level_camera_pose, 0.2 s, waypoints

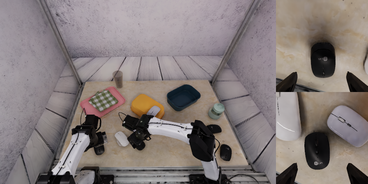R 1 815 345, -7 98 16, 78 -5 62, 85. L -252 817 314, -7 98 16, 92 0 38, 85. Camera 885, -1 75 66, 100 1 0
R500704336493598516578495562085 L437704329493598516592500538085

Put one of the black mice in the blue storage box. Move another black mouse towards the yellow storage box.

R498704334489598514577500564086
